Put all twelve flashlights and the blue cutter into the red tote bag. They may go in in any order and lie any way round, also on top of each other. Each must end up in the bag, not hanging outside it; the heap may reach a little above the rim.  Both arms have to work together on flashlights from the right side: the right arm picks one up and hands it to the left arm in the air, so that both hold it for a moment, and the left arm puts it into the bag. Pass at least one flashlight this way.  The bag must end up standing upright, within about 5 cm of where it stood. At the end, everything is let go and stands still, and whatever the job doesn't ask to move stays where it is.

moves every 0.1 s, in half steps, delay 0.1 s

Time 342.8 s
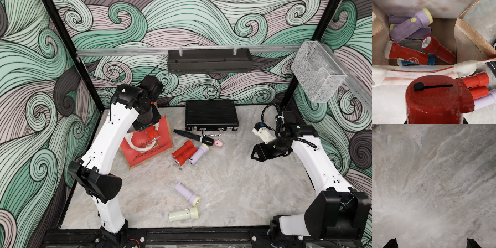C549 R569681361470591528591519537058 L456646379487590542586490549036

hold
hold
hold
hold
hold
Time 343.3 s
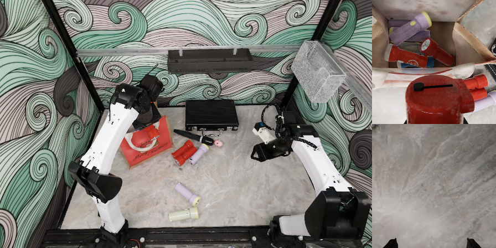C549 R569681361470591528591519537058 L456647379486589543586490549036

hold
L500498497
L500496497
L500496497
L500494497
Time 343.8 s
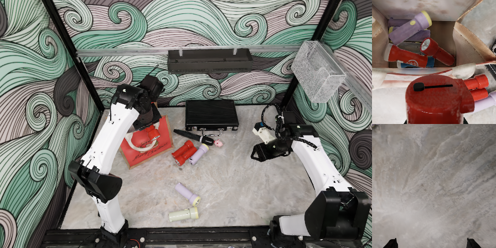C549 R569681361470591528591519537058 L456647380486589543587490549036

L500494497
L486488522504508501490
L472482549508518503490
L464480566509524504490
L467486582511530505490
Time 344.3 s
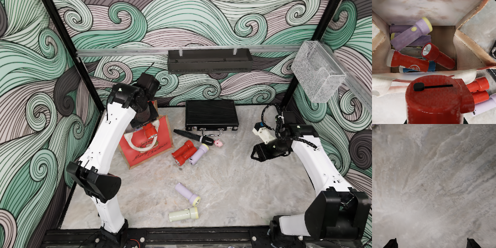C549 R569681361470591528591519537058 L451643383487587547588489546036

L477504592510538507490
L485516591507538508490
L485522591508540509490
L488526591511542508490
L490538592515544511490
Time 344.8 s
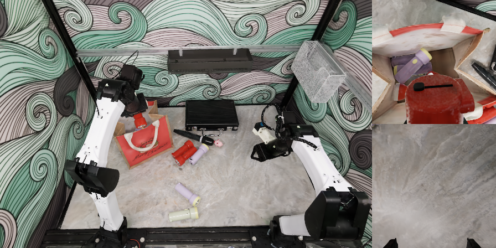C549 R569681361470591528591519537058 L443643396491583555596492528036

L491552590513546512490
L499562583516546512490
L505558578522546511490
L508546568523540509490
L515538558524538508490
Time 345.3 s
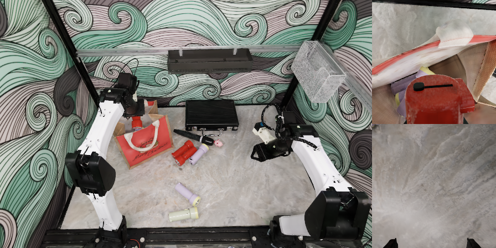C549 R569681361470591528591519537058 L440661406496583555600502506036

L518536550525536506490
L519536541524532505490
L516546532516528505490
L515550526514526505490
L513548519510524503490
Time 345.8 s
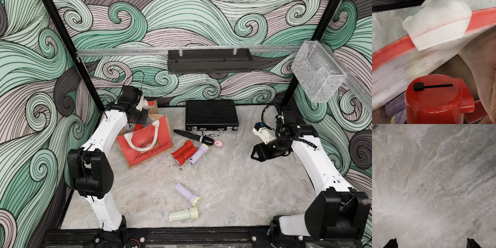C549 R569681361470591528591519537058 L441675409500581559599509489036

L503552510502526504490
L495546506498526506490
L490548503495526506490
L496538505495520504490
L501544506489522505490
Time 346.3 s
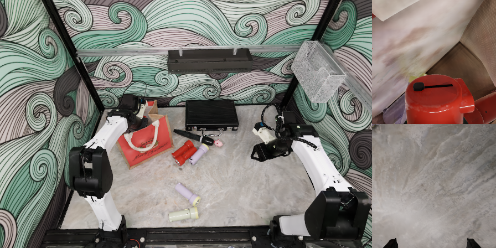C549 R569681361470591528591519537058 L439684408501583555596514477036

L502548507486522505490
L501556506481520506490
L499552504481518506490
L498542506482516504490
L500532507486514502490
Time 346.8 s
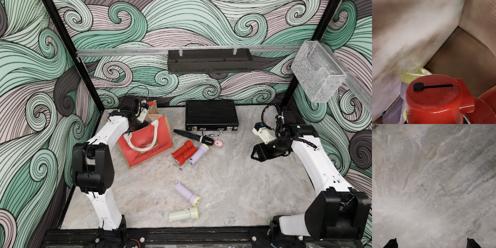C549 R569681361470591528591519537058 L438691407501588548592517466036

L500532507486514502490
L501536506486514502490
L502538504483514503490
L499536504484510501490
L499530504487508501490
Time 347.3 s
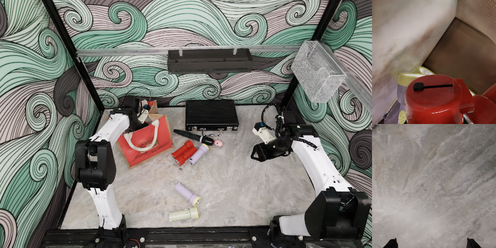C549 R569681361470591528591519537058 L438694408501590543589519459036

L500524503491504498490
L502520504492504497490
L502520504492502497490
L502520504492502497490
L502518504495502496490
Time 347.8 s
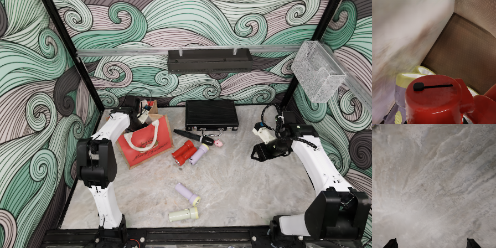C549 R569681361470591528591519537058 L437695408501591541588519457036

L503514500
L504510495
L504510495
L504510495
L504510495
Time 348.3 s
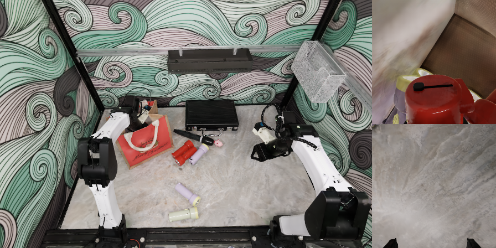C549 R569681361470591528591519537058 L437695409502591541588518456036

L502508494
L502508494
L500504493
L499502494
L499502494
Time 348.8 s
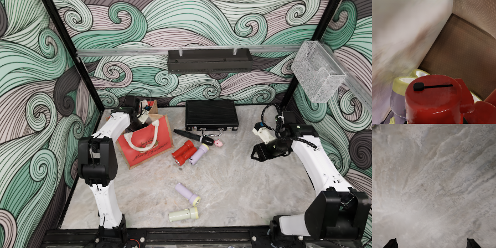C549 R569681361470591528591519537058 L438696409503592540588517456036

L501502496
hold
hold
hold
L498500496
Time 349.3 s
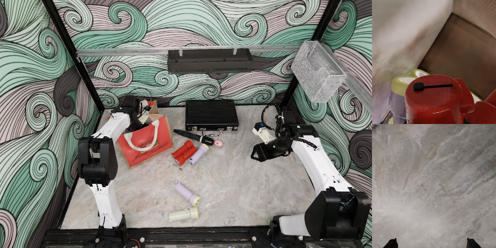C549 R569681361470591528591519537058 L438697409503591540588517456036

L498500496
L498500496
L499500494
L501498496497498500517
L498498496497498500517
L498498496499498502514
L498492509
